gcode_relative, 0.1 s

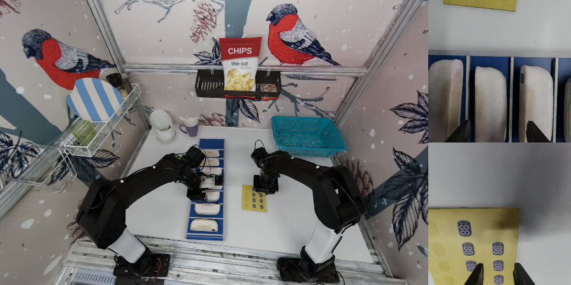R 288 -182 40, -1 0 -100, -12 -99 0, 27. L 247 78 100, -1 -40 -92, -100 0 1, 52. Camera -102 9 802, 68 4 -73, 3 -100 -3

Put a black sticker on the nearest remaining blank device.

T1 G91 G1 X0.0 Y0.0 Z0.0 A0.0 B0.0 C0.0 S25.7
T2 G91 G1 X-1.6 Y0.1 Z-4.4 A0.0 B-0.1 C-0.2 S52.0
